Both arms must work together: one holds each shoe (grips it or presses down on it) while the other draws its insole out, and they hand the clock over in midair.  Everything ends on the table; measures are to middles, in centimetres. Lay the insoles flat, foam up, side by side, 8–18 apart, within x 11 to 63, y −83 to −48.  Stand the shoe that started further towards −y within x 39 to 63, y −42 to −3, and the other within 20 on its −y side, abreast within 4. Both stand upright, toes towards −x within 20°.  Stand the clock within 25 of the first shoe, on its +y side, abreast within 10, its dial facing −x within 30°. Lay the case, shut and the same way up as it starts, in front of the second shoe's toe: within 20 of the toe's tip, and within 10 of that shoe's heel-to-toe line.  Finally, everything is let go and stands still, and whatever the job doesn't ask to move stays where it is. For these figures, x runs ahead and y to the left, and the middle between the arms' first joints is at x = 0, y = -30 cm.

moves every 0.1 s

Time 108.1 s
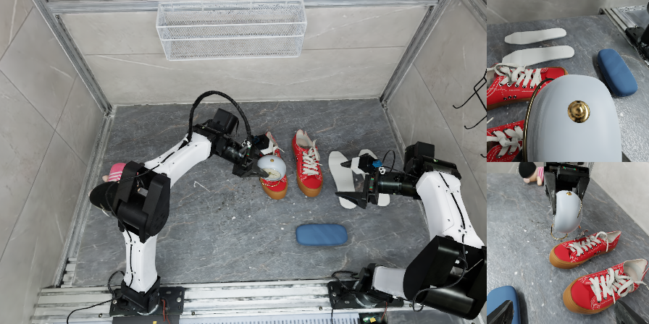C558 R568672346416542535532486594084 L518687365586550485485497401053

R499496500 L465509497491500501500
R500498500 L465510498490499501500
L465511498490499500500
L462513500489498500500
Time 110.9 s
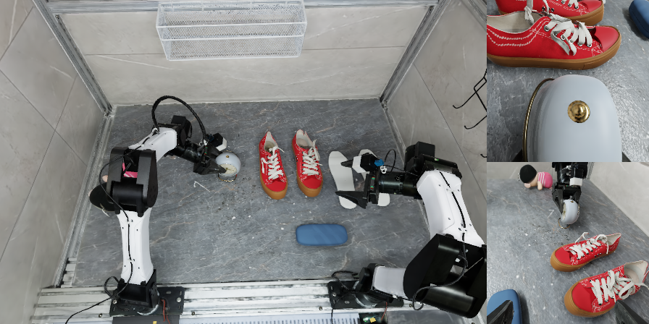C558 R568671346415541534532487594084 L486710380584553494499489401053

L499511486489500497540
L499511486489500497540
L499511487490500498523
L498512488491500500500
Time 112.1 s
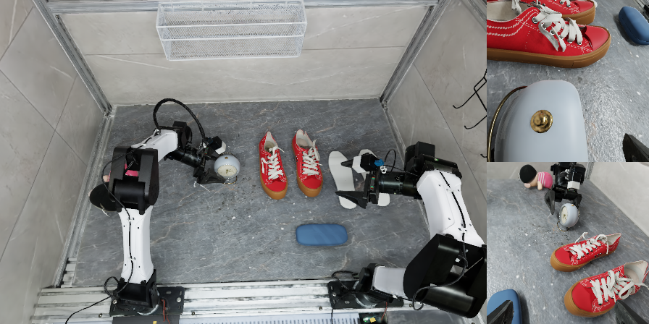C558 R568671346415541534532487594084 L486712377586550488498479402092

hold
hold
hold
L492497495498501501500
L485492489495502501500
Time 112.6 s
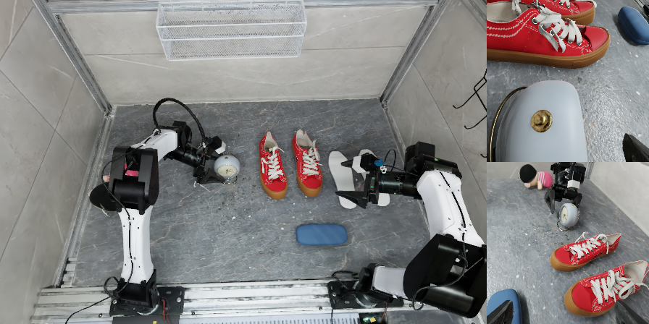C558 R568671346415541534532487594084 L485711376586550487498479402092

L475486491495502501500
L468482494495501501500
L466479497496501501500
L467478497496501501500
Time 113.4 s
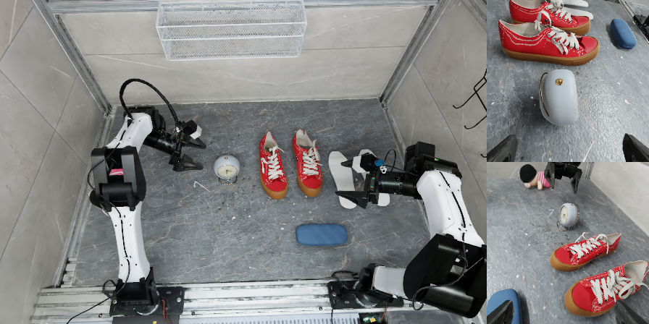C558 R568671346415541534532487594084 L469695380587549490500481402092

L497484495
L498493493498501502500
L498499492497501502500
L498500493498501502500
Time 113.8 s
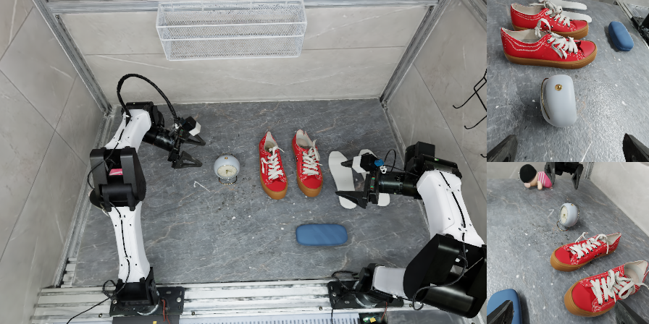C558 R568671346415541534532487594084 L469692380587549490499482402092

L498500494498501502500
L498500494
L499499495
L499499496
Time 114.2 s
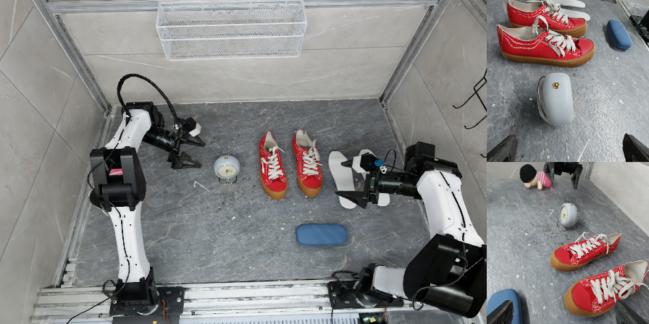C558 R568671346415541534532487594084 L468693379586550488498480402092

L500499497
L500498498
L500498499
L500497499
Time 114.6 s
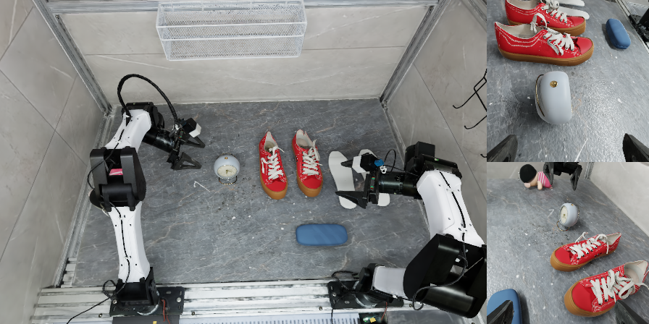C558 R568671346415541534532487594084 L468693379586550488498479402092

L500497500
L500497500
L500496500
L500497500
L500497500
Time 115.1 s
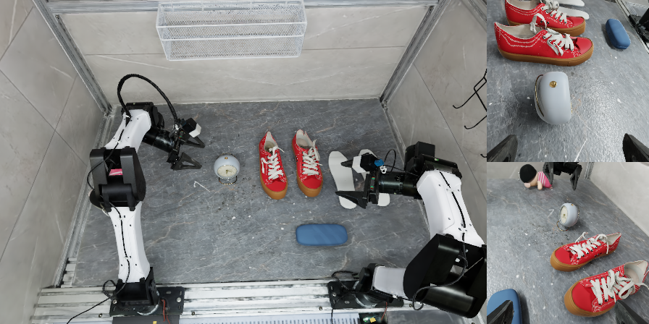C558 R568671346415541534532487594084 L468693379586550488498479402092

L500498500
hold
hold
hold
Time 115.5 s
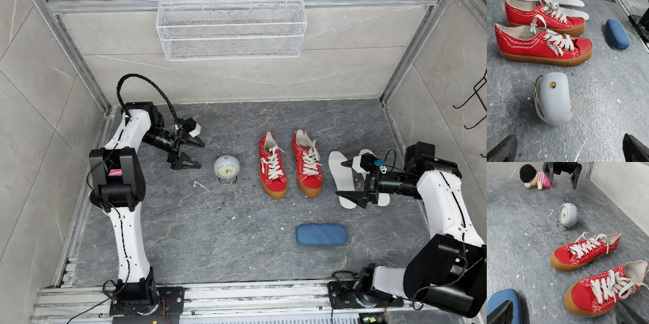C558 R568671346415541534532487594084 L468692379586550488498480402092

hold
hold
hold
hold
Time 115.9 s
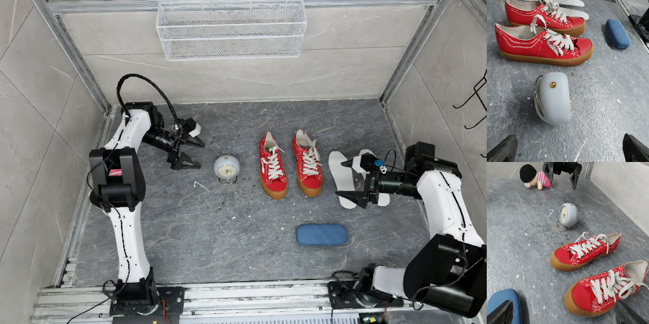C558 R568671346415541534532487594084 L468692379586550488498480402092

hold
hold
hold
hold
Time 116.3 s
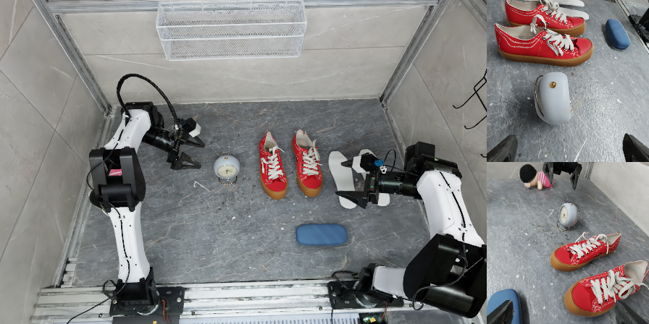C558 R568671346415541534532487594084 L468692379586550488498480402092

hold
hold
hold
hold
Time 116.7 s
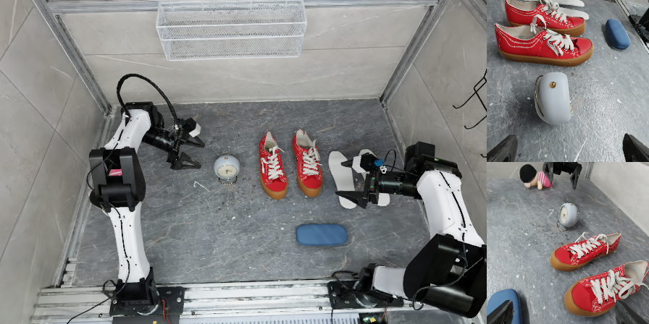C558 R568671346415541534532487594084 L468692379586550488498480402092

done
